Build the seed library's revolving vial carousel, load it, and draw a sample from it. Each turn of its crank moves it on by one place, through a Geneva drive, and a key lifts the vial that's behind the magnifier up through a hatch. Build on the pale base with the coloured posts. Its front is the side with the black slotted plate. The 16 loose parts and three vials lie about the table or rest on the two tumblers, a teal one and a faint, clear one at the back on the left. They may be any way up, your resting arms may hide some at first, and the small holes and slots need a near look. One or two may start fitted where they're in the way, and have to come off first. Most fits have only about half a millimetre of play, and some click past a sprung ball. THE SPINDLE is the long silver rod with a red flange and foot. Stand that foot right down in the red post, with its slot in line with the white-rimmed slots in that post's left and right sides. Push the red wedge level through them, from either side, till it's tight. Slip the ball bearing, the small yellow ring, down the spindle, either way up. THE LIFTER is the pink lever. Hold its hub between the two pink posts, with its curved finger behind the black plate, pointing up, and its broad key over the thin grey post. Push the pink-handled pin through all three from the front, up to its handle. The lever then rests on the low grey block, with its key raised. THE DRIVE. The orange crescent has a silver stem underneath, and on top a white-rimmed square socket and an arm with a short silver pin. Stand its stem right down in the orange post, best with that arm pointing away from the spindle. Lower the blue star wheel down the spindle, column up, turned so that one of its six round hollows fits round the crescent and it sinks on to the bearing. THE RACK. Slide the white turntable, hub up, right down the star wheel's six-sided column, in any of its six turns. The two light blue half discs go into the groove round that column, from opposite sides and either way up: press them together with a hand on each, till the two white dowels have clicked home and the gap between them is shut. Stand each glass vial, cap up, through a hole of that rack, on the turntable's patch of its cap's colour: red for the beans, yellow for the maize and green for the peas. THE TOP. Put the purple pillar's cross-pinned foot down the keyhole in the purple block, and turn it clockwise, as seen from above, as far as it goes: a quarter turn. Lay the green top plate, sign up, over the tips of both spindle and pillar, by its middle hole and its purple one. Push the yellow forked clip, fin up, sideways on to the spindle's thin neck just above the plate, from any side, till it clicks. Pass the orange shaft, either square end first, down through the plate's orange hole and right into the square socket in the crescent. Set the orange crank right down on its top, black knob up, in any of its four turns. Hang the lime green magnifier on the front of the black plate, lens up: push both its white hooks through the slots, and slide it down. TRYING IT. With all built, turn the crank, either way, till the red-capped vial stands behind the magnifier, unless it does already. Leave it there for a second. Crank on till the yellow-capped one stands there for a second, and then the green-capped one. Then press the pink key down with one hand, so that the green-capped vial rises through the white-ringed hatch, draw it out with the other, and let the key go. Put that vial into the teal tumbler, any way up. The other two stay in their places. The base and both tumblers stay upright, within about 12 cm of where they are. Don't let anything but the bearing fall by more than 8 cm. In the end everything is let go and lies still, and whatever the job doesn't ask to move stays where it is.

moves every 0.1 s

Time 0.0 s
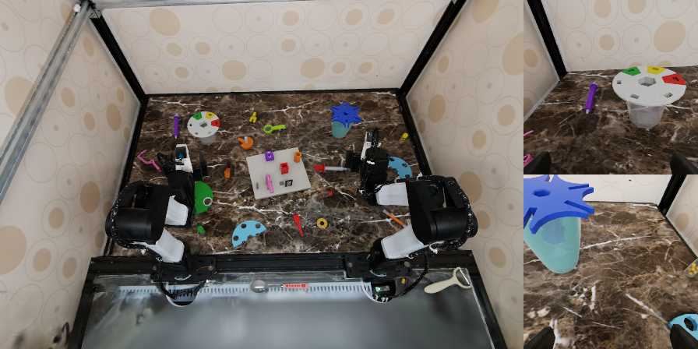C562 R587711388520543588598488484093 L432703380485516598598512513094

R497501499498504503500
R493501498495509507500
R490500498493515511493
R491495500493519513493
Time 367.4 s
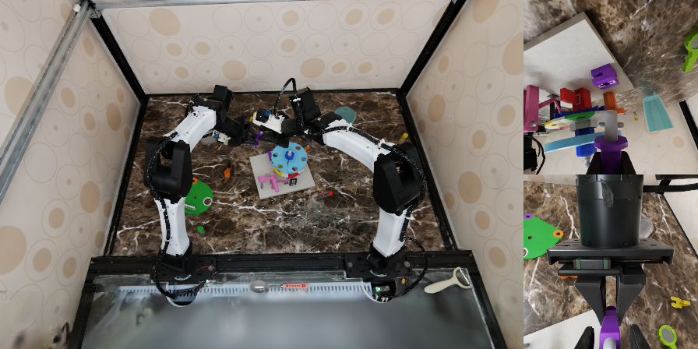C562 R493685387420555523515481597030 L493699392569572505514480597014

R499498501
hold
hold
R500500500500500500470
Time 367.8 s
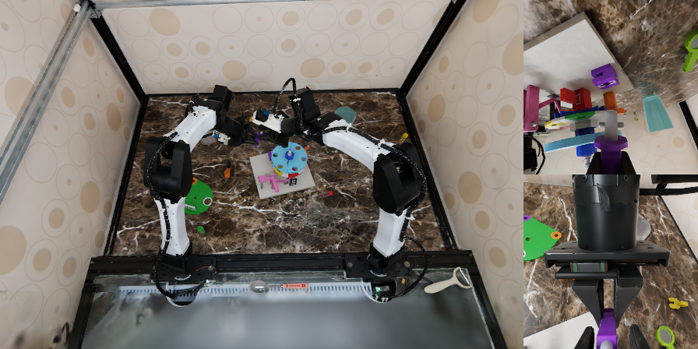C562 R493685387420555524515481597030 L493699392569572505514480597014

R500500499500500500470
R500499500501500500487
R501500501501500500487
R501500501500500500487
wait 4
L500500499500500500515
L500500499500500500515
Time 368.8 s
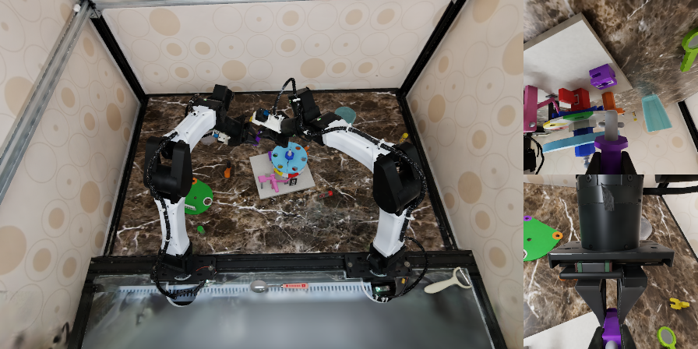C562 R493685387420555523515481597014 L493699393569573506513480597021

L500500499500500500512
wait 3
L493494501
L487488500
L480479499
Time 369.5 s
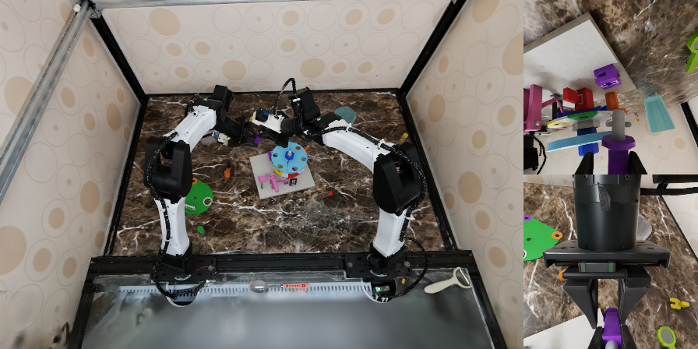C562 R493685387420555523515481597014 L492698392568573504514481597027

L474470500
L475468499
L480469496
L489476493501502498500
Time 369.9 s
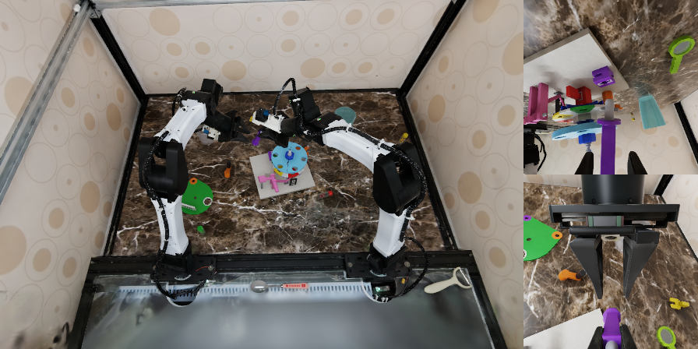C562 R493685387420555523515481597014 L485693393567574506513481597027

L495480493502502498500
L498483494502502498500
L499484496502501498500
L499484497503501497500
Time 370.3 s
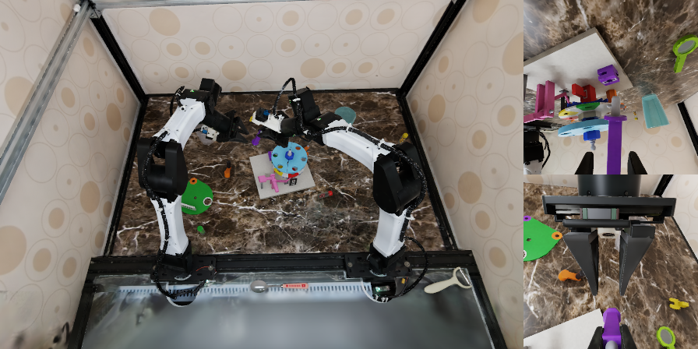C562 R493685387420555523515481597014 L484693392567574504514482597027

L499484498503500497500
L499486499503500498500
L499491500
L500498500
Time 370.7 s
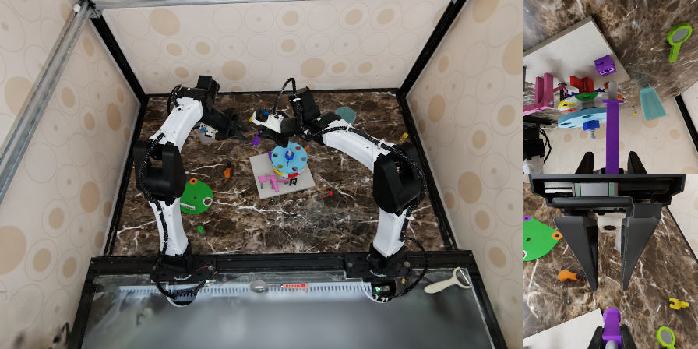C562 R493685387420555523515481597014 L484688392568573506514479597027

hold
L500502501
L500502501
R504505501498496496490 L500502501
R508509502496492493490 L500502501
R513515502493487489490
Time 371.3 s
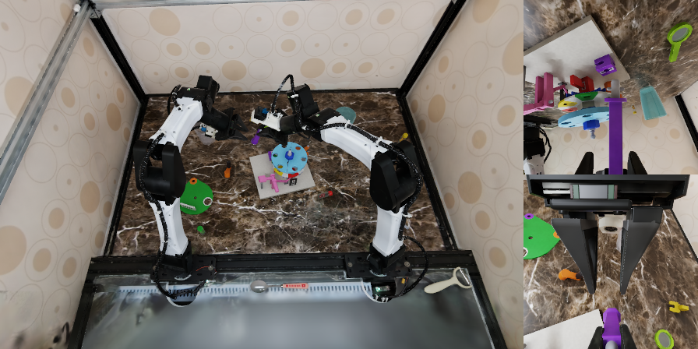C562 R492685389420557520510481598014 L484688392569573506514479597027

R520522500490485486490 L500502501
R522526495488484484490 L500502500
R522527488487484484490 L499502500
R519525483487485486490 L499503500
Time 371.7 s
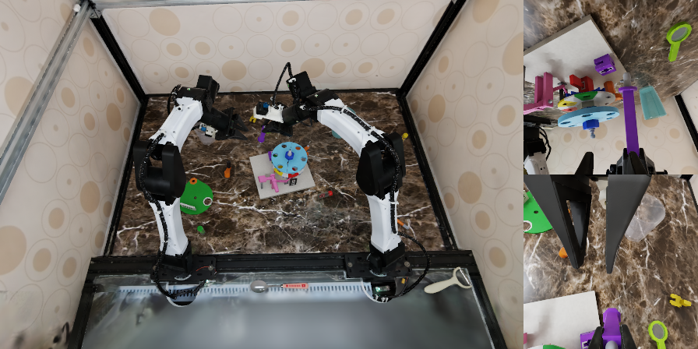C562 R496688394425566509497484599014 L484688392569572506514479597027

R518521481487487488490 L500503500
R517518482488489490490 L500502500
R516516484489490491490 L500502500
R515515484489492491490 L500502500
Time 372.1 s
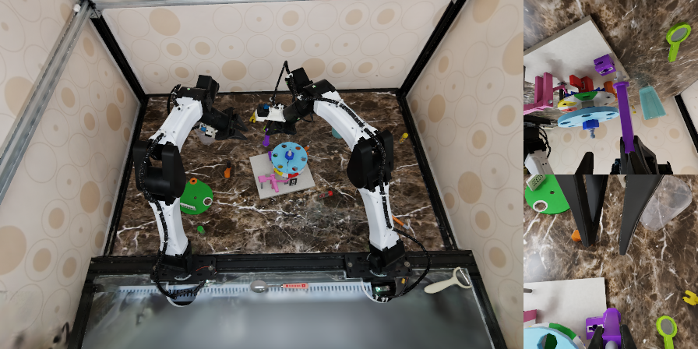C562 R500692393431573496484490598014 L484688392569572506514479597027

R514514485490492492490 L500502500
R515514485489493492490 L500502500
R513512486490495493490 L500502500
R512511485491497494490 L500502500
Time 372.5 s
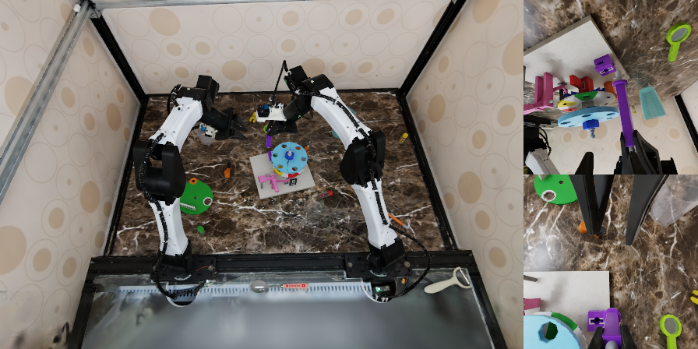C562 R501693393435575491478493597014 L484688392569573506514479597027

R510509484492498495490 L500502500
R508507487493499496490 L500502500
R507507489494499497490
R507506490494500497490
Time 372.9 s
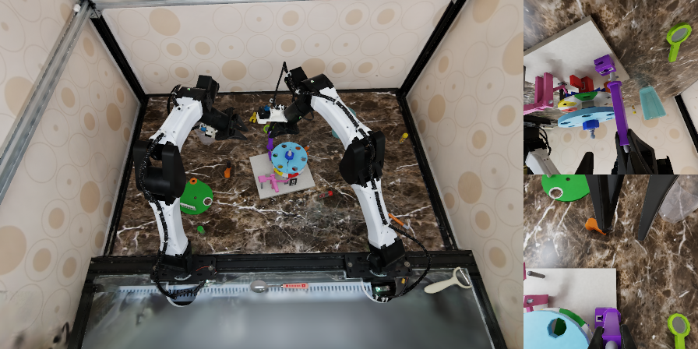C562 R502694391436576487477497597014 L484688392569573506514479597027

R506506492495500497490
R505505494496500498490
R503504496497500499490
R502504498
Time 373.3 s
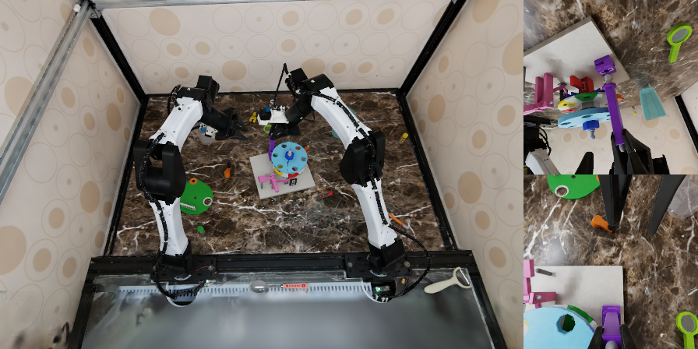C562 R504695390438577485477501597014 L484688392569573506514479597027

R501503499
hold
hold
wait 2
R501502501501500500490
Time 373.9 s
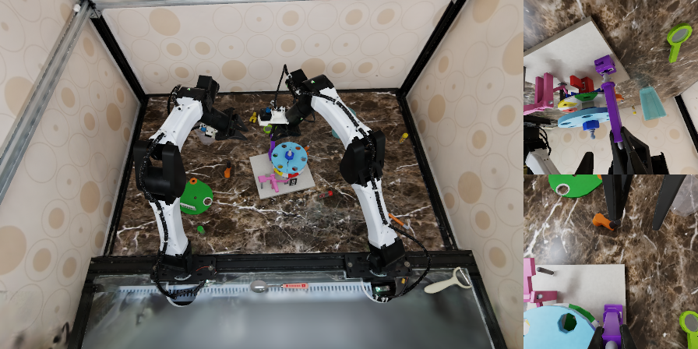C562 R504696389438577484477502597014 L484688392569573506514479597027

R503504501502500501490
R503503502
R502498503504500501490
R500498503504500499490
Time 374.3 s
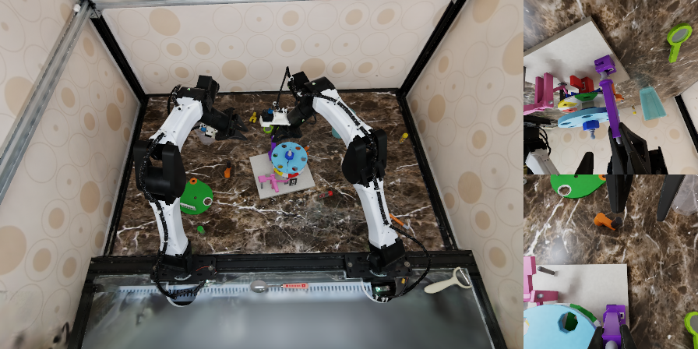C562 R505697389436575483477503597014 L484688392569573506514479597027

R500498503504499499490
R501498503504500498490
R501498503504500498490
R501498503504500498490
R502498504504500498490
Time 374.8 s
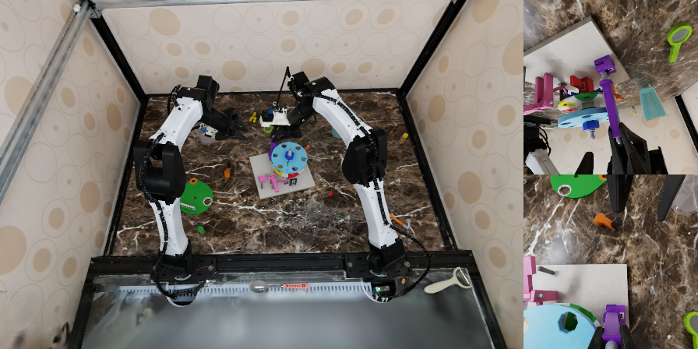C562 R505697389436575483477503597014 L484688392569573506514479597027

R502498504504500498490
R502498504503500499490
R502498503
R501497500
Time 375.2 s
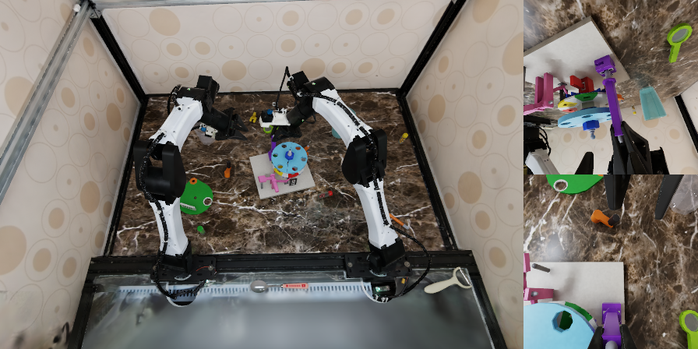C562 R505698390438577485476500597014 L484688392569573506514479597027

R500497499
R500497499
R500497499
R500497499
R500497499
R500497499
R500497499
R500497499
R500497499
R500497499
R500498499
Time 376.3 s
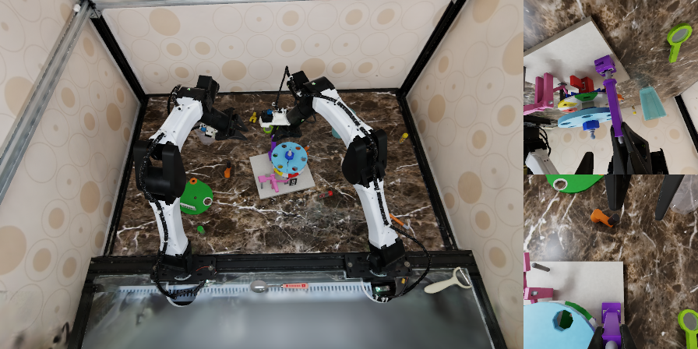C562 R505697390438577485476499597014 L484688392569573506514479597027

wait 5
R498500499
R497501499
R497501499
R497501499
R497501499
R497501499
R497501499
R498501499
R498501500
hold
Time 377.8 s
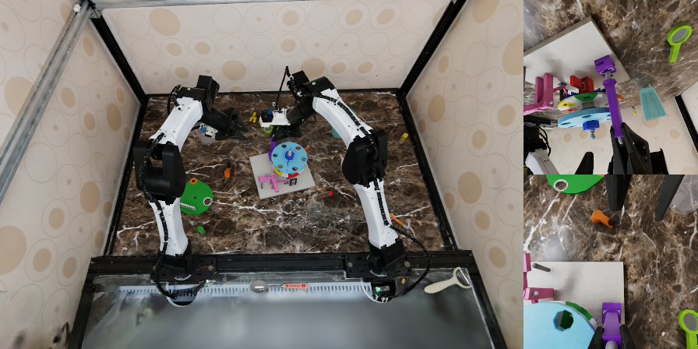C562 R505697390438577485476500597014 L484688392569573506514479597027

hold
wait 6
R500503500
R499504500499500499490
R499506499
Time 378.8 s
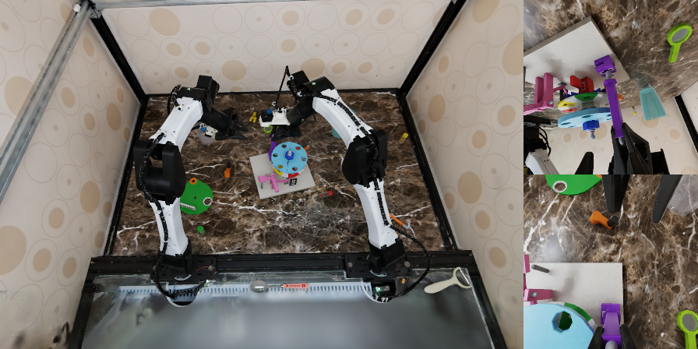C562 R504697390437576485476499597014 L484688392569573506514479597027

R500507499
R501507500
R501507500
R501507499
R501507499
R501507499
R501506499
R501505500
R500505500
R500504500
R500504500
R501504500
R501504500
R501503500
R500503500
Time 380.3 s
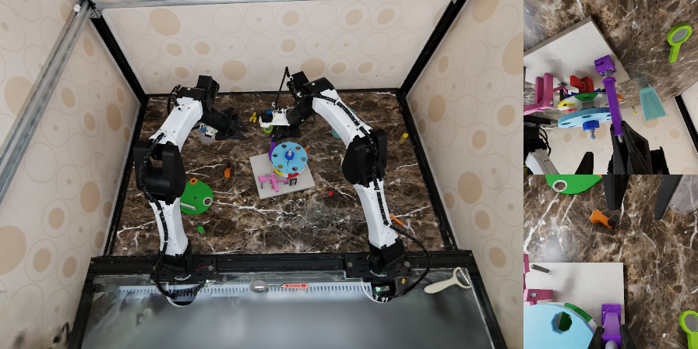C562 R504698390437576485477500597014 L484688392569573506514479597027

R500503500
hold
hold
hold
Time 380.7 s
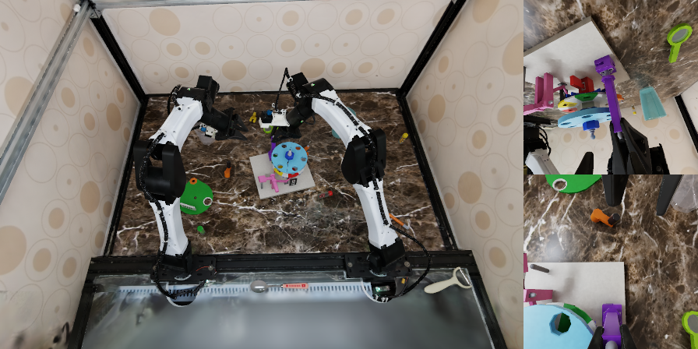C562 R504699390437576484477501597014 L484688392569573506514479597027

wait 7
R501501500
R502503501500500499490
R502506501
R502509501
R502509500
R502511500
R502509500
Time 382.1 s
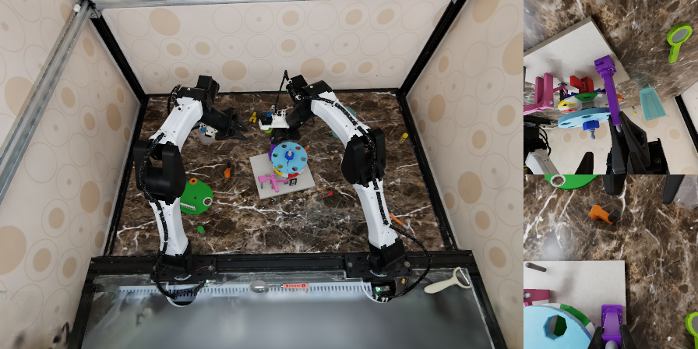C562 R504702390438577484477502597014 L484688392569573506514479597027

R502507500501500500490
R502503499
R502503499
R501503500
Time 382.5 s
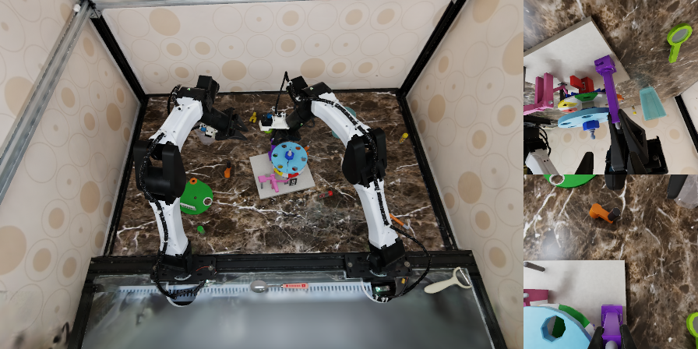C562 R504702390437576484477501597014 L484688392569573506514479597027

R501503500
R502503500
R500500500
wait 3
R501500501500506500490
R501501502500512500490
R501501502500519500490
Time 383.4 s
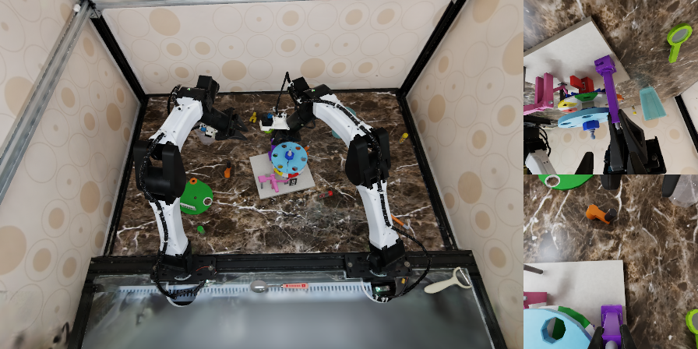C562 R505702390436576487480500598014 L484688392569573506514479597027

R500501504500524500490
R499501505500527499490
R499501505499529499490
R499501506498530499490
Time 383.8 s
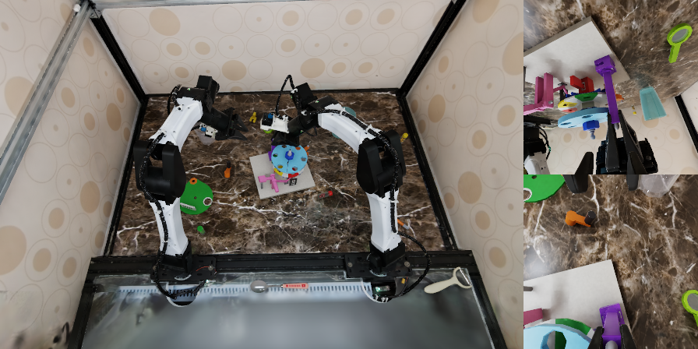C562 R504702390434575502502499600014 L484688392569573506514479597027

R500501505498530499490
R500500500500500500490
R500500500500500500490
hold
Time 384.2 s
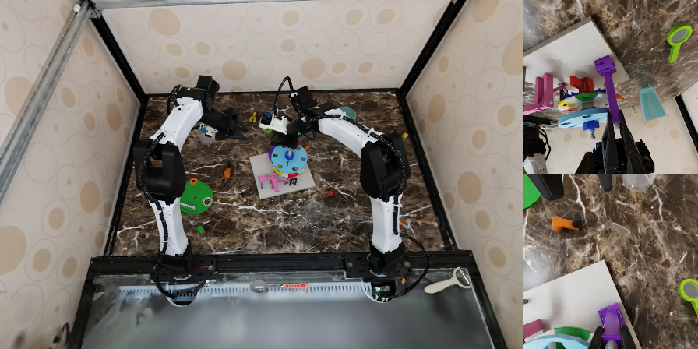C562 R504702390436576511516499599014 L484688392569573506514479597027

R498500498
R499500498
R499500498500505501490
R499500498500511502490
R499500500500518502490
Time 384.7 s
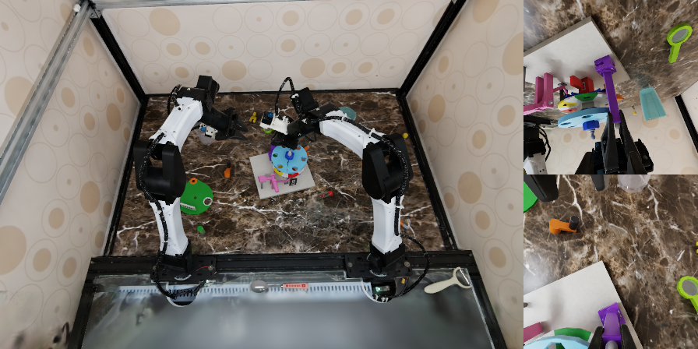C562 R504702390435575515522500598014 L484688392569573506514479597027

R500500501500523500490
R500501501499526499490
R500501501499528499490
R501500501499529500490
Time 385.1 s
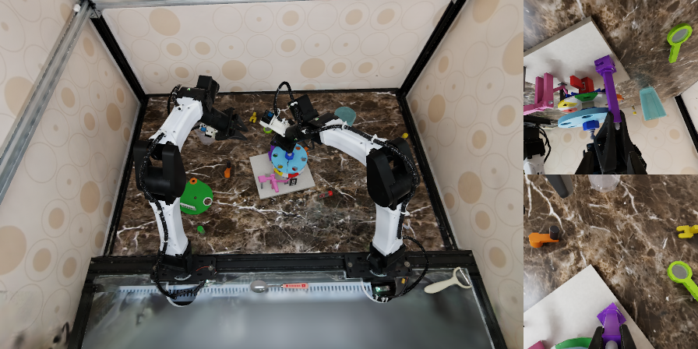C562 R504702391441575530544499590013 L484688392569573506514479597027

R501501501499529500490
R501500501499530501490
R502500501499530501490
R502501501499530501490
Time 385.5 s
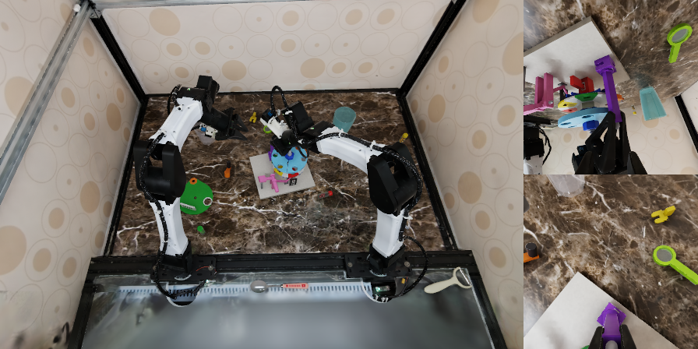C562 R504702392451575544567499574013 L484688392569573506514479597027

R502501500499530501490
R502501500500530501490
R503501500500529501490
R503501500500529502490
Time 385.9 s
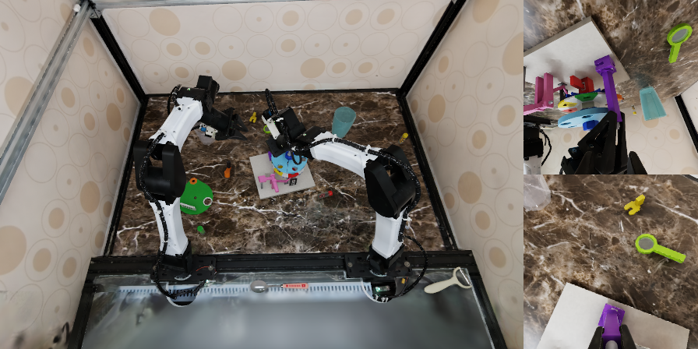C562 R504702392465575556585499553013 L484688392569573506514479597027

R502501499500529502490
R502501499499527501490
R501501500499525500490
R501501499499520500490
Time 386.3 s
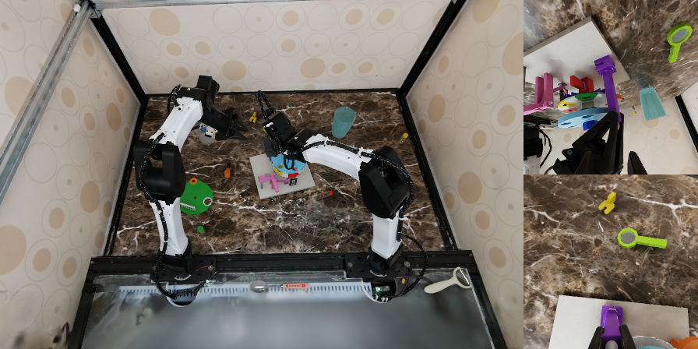C562 R504702392480575563595500531014 L484688392569573506514479597027

R501501499499516500490
R501501499499511501490
R500501499499507500490
R500501499499504500490
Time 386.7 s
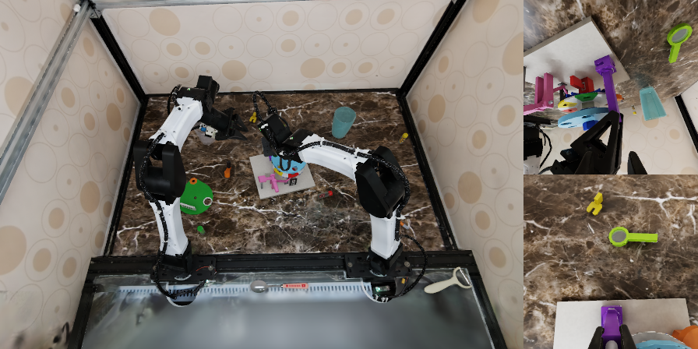C562 R504702393485575565598501521014 L484688392569573506514479597027

hold
hold
hold
hold
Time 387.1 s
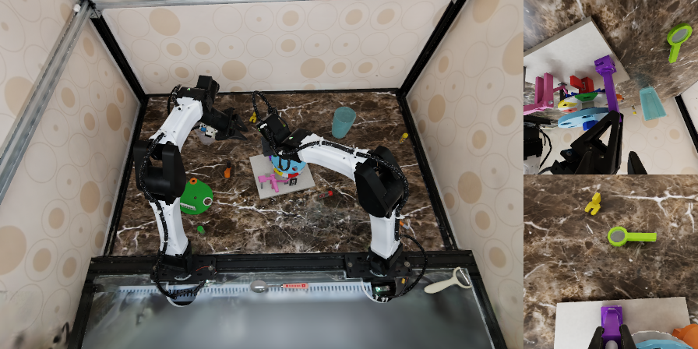C562 R504702393486575565598501519014 L484688392569573506514479597027

hold
hold
hold
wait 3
R500501499500499499514
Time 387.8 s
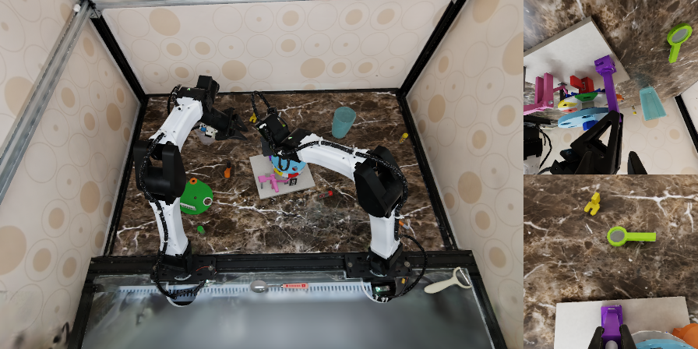C562 R504702393487575565598501519014 L484688392569573506514479597027

R500501499500499499512
R500501499500499500510
R498496504502500502500
R498495505503500502500
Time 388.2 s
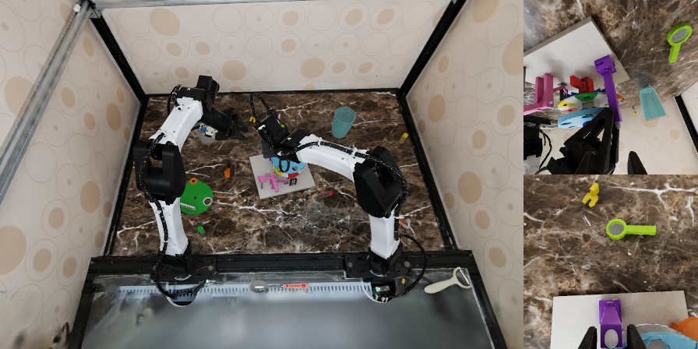C562 R505704391488577563598499520025 L484688392569573506514479597027

R498495505503500502500
R498496505502500502500
R498496505502500502500
R498496504502500502500
R498496503
R498497502
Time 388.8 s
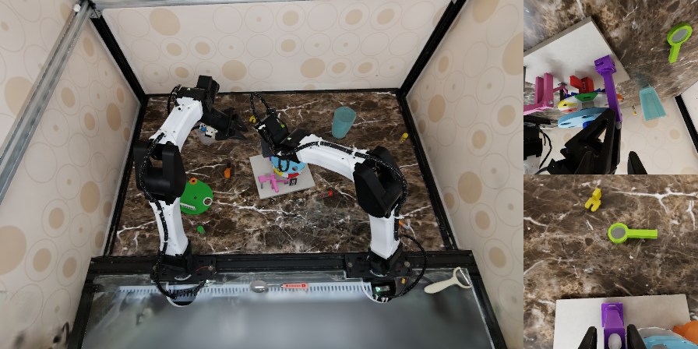C562 R504703392487576564598500520025 L484688392569573506514479597027

R499499501
R500499500
hold
hold
R501492495501500501500 L496500497505503501500
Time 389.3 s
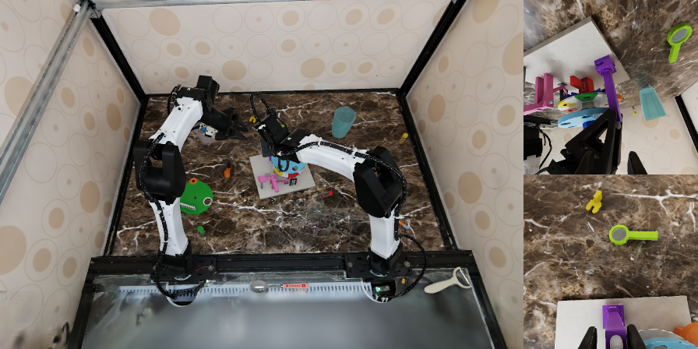C562 R504703392487575565598500520025 L484689392568573506514479597027

R502484492502499502500 L493500494510507502500
R505473483501500501500 L489499491516510503500
R507459476501501501500 L485491492523513503500
R505460478 L488483498523510502500
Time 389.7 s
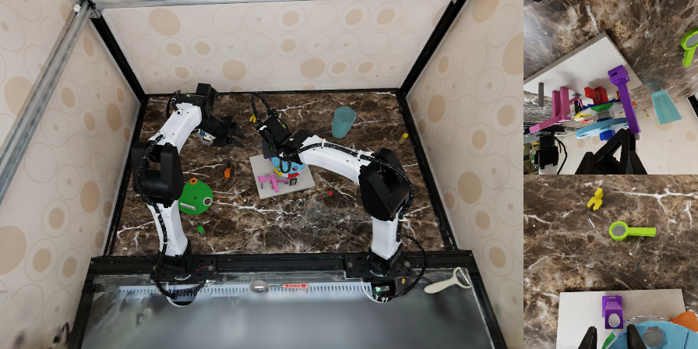C562 R504699388486575564598500521025 L481693387567574504523474594027

R514463478497508502500 L488481499525511502505
R523469481494516503500 L488485498526513503505
R532470480491523504500 L485489495527514504505
R536467479491526506500 L483488496529515504500
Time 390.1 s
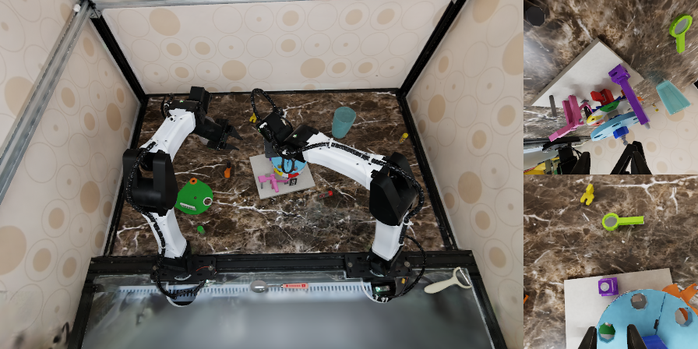C562 R508693383491579560599504510025 L478692384566575510535458584033

R539472477491528507506 L483486497531516504500
R540479477491528506506 L484486497532516504500
R540489476490529506505 L485486497532517504500
R541496478490529505500 L485486497532517505500
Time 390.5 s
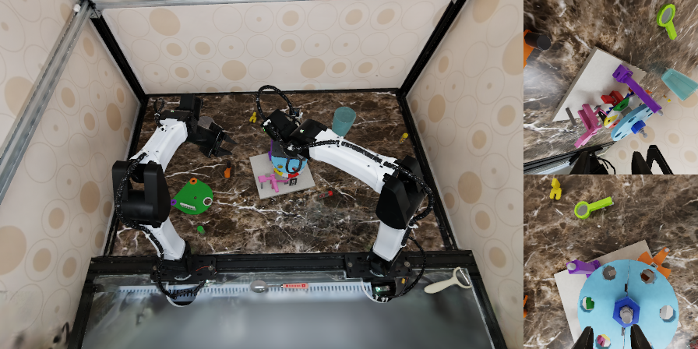C562 R515690378498584554599510489031 L473691380566574516546444569033

R541499478490529506500 L485486498532517505506
R540501477489529507500 L485487498532517505506
R540505474488528507505 L485487497532517505505
R539508472487528506505 L486486497532517504500
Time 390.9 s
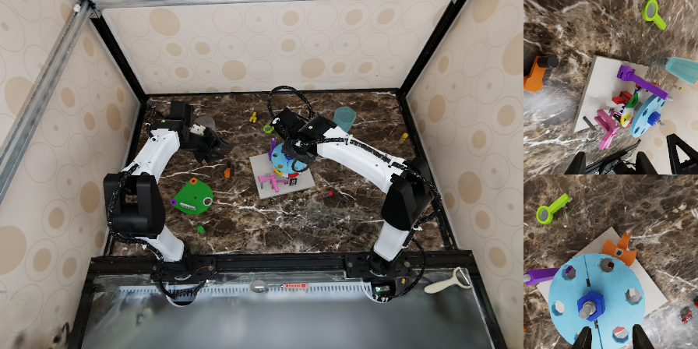C562 R526691374506589544590514459035 L468691375565572524559432545040

R538510470487527506505 L487485497532518504500
R537510470487527506500 L488484497533518503500
R537510470487527506500 L489484497533519503500
R536509471487527506500 L489485496533519503500
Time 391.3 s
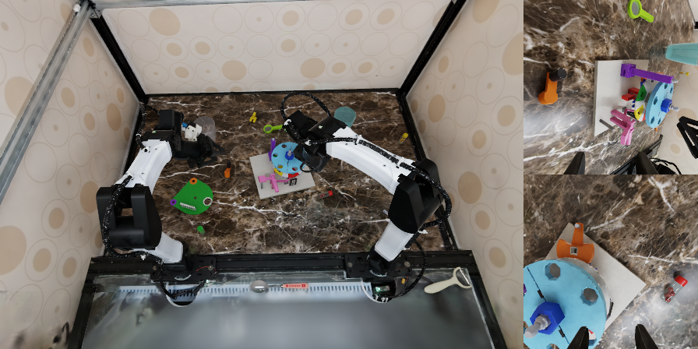C562 R536695368510594532576514436038 L462691371566569530566428520040

R534511471486527506505 L490484496533519504506
R532513471486527506505 L490484495533519504506
R532519470486526505500 L490484495532519503505
R533525469487524505500 L491484496531518503500
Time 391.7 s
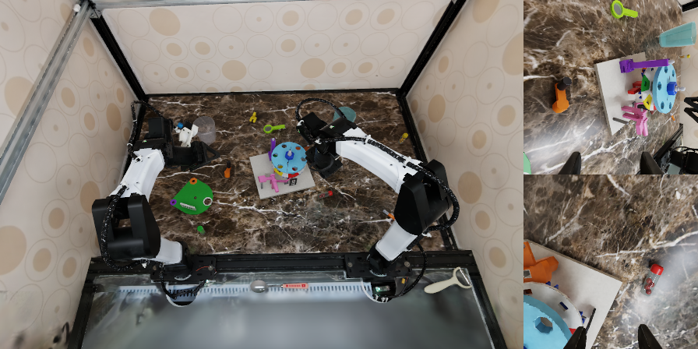C562 R546702363510598519556510418043 L458691368568564535570429494047

R527521473489519504500 L494485498527516502500
R523522477491518505500 L495485496527516503500
R520524480492519505500 L493485495529517503500
R516519483493515504500 L495486496524514502500
